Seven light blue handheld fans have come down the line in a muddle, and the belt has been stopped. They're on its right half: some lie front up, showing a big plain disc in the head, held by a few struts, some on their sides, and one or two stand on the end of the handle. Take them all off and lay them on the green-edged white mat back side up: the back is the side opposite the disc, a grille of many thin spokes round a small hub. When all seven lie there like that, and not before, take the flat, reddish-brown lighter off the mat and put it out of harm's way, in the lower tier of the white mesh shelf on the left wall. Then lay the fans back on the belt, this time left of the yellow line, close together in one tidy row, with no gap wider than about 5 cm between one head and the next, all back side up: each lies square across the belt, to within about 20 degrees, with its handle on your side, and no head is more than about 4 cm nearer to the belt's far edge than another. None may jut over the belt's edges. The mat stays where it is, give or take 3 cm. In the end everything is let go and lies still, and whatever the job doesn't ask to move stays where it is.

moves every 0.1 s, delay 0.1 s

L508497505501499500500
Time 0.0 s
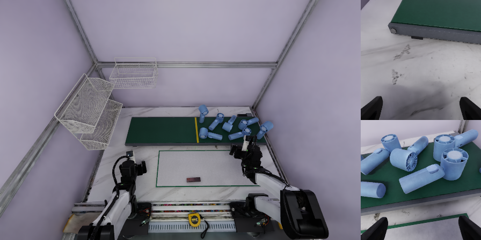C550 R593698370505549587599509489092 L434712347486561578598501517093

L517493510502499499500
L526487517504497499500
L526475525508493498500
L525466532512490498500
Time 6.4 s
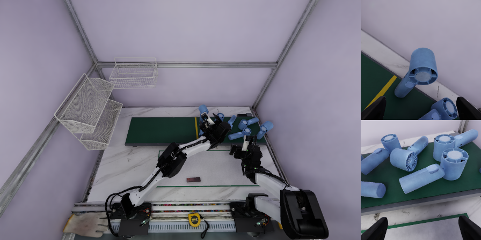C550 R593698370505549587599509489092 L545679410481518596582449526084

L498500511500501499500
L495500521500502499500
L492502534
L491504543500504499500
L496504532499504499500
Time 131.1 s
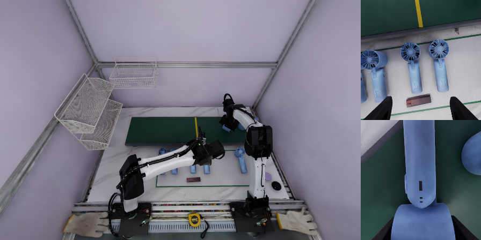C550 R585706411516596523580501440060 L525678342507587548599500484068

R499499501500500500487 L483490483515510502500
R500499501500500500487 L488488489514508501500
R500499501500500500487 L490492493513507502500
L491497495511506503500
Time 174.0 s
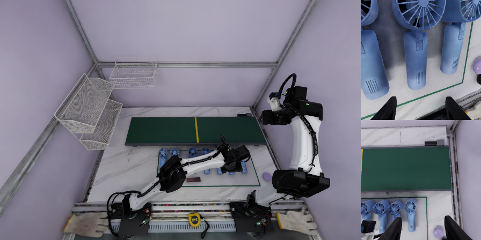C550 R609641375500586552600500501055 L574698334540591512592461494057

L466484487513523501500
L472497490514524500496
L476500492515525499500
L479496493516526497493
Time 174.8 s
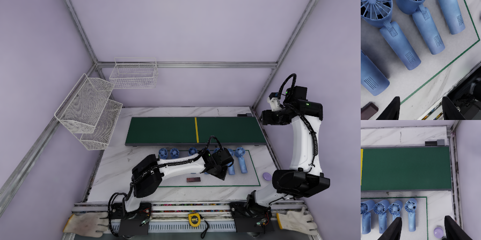C550 R609641375500586552600500501055 L555694326544589513578470445047

L468498496514526496495
L464499496514527496500
L463499495514527496500
L475498496510520496500
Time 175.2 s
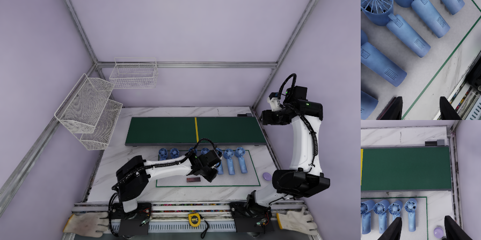C550 R609641375500586552600500501055 L543696325548587512562477425042

L474499496509520497500
L471501495509520497500
L466505494508518499500
L463504494508518499500
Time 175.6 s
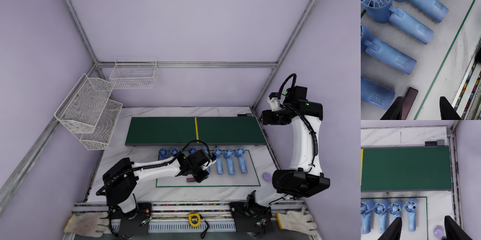C550 R609641375500586552600500501055 L533696325550586511546484413042

L463503494508520498500
L461507494507519499500
L462508493506519500500
L468508492506518500500
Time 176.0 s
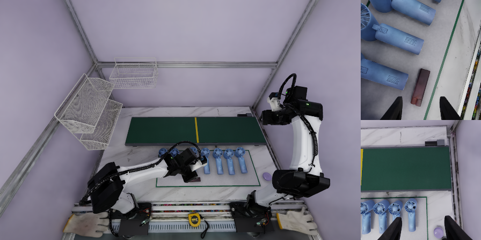C550 R609641375500586552600500501055 L521697325552585510532491406042

L471509490504516500500
L473509489503514501500
L477509489502512501500
L482508489500510501500
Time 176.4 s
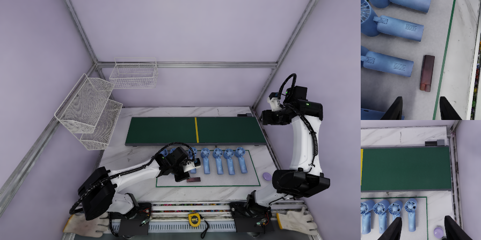C550 R609641375500586552600500501055 L513698326553584509520498402042

L485511488499508501500
L487513489499507501500
L488514489499506501500
L489513490499505500500
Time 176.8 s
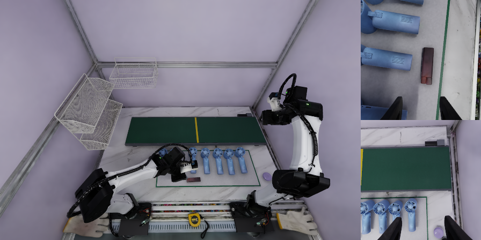C550 R609641375500586552600500501055 L509700325552585507513500401042

L490511492499505499500
L492510493499505499500
L495506493499504498500
L497505493499503498500
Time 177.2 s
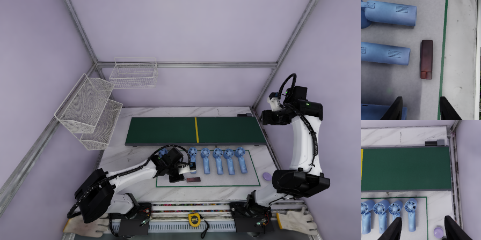C550 R609641375500586552600500501055 L507702325551586506509501400042

L497505492
L496505492
L496505492
L497503494
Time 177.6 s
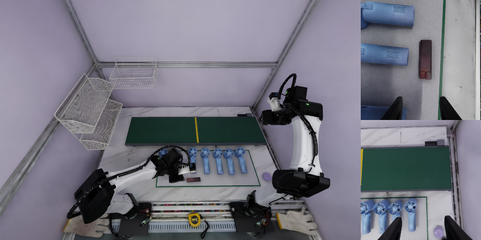C550 R609641375500586552600500501055 L507703324552585505508501400042

L499501497
L500500499
hold
hold
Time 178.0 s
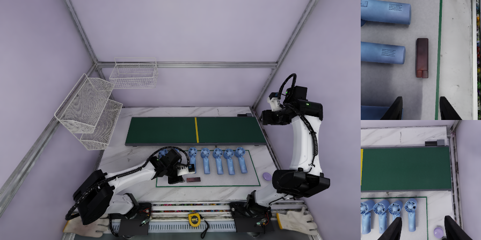C550 R609641375500586552600500501055 L506703323553585504507500400042

hold
L506508501
L512516501500501500500
L520527502
L524536501
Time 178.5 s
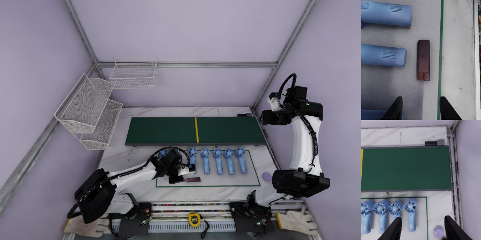C550 R609641375500586552600500501055 L508705324554584504507500400042

L523532502
L521525504
L515513507503498499500
L511508506503498499500
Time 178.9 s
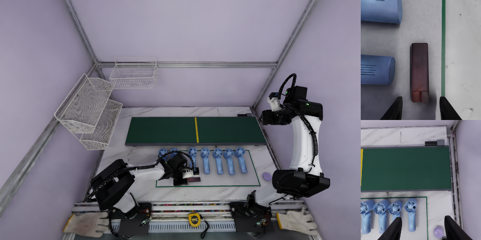C550 R609641375500586552600500501055 L514715323553585501504498400042

L506505504502498500500
L503505502
L501507500501498503500
L500508499500498503500
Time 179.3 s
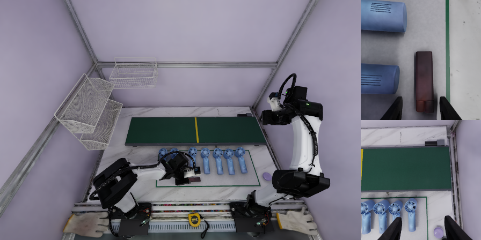C550 R609641375500586552600500501055 L516715324556583503505500400042

L499508499500498503500
L499506500500499503500
L499503500
hold
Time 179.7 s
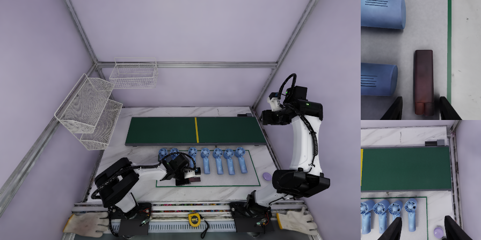C550 R609641375500586552600500501055 L516717324554584503506500400042

L500500500500500500468
L500500500500500500468
L500500500500500500483
L500500500500500500488
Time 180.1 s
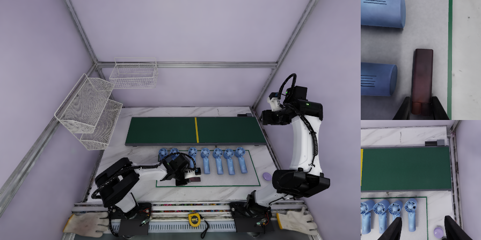C550 R609641375500586552600500501055 L516717324553585504506501400023

L500500500500500500488
L500500500500500500488
L499492500
L499484500
L498472500
L498460501
L499453502
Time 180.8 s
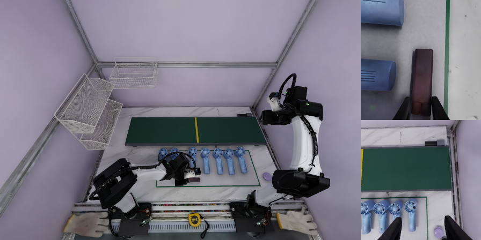C550 R609641375500586552600500501055 L515714323552585503506500400023

L498455501
L497470499
L496484498
L497492498
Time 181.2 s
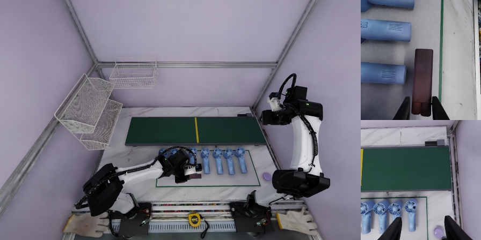C550 R609641375500586552600500501055 L515704324553585504506501400023

L499492500
L501490501
L502489502
L503489502
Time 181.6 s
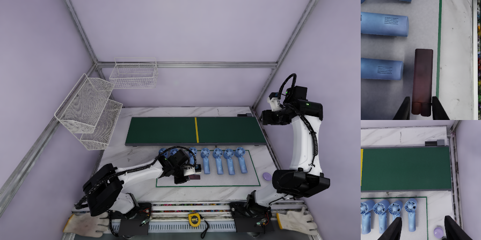C550 R609641375500586552600500501055 L514704323551586503506499400023

L504490503
L502495502
hold
hold
